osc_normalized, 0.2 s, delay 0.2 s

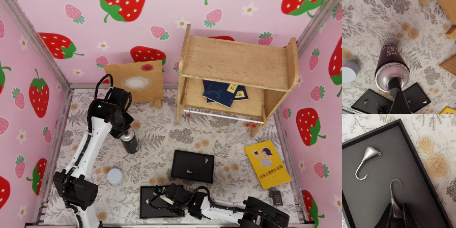R 143 8 21, 19 47 -86, 93 -38 -1, 18. L 396 190 216, 19 -6 -98, 71 -68 18, 0. Camera 0 0 1085, 47 0 -88, -1 -100 0

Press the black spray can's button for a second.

[0.132, 0.081, 0.191, 0.174, 0.109, -0.132, 1.00, 0.000, 0.000, 0.000, 0.000, 0.000, 0.000, 1.00]
